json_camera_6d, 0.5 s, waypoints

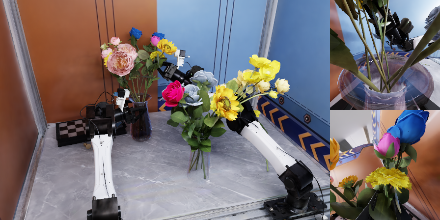R -39 -205 1191, -85 -52 -5, -5 -1 100, 26. L -108 -14 1202, 88 -34 33, 46 42 -79, 69. Camera 721, 0 -88 -48
{"right": {"position": [-0.039, -0.205, 1.191], "rotation": [0.524, -0.852, 0.019, -0.052, -0.010, 0.999], "gripper": 0.026}, "left": {"position": [-0.108, -0.014, 1.202], "rotation": [-0.128, -0.842, -0.523, 0.456, 0.419, -0.786], "gripper": 0.069}}

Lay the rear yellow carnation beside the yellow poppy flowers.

{"right": {"position": [-0.041, -0.208, 1.190], "rotation": [0.526, -0.850, 0.014, -0.042, -0.009, 0.999], "gripper": 0.022}, "left": {"position": [-0.108, -0.008, 1.205], "rotation": [-0.110, -0.855, -0.508, 0.454, 0.411, -0.790], "gripper": 0.055}}
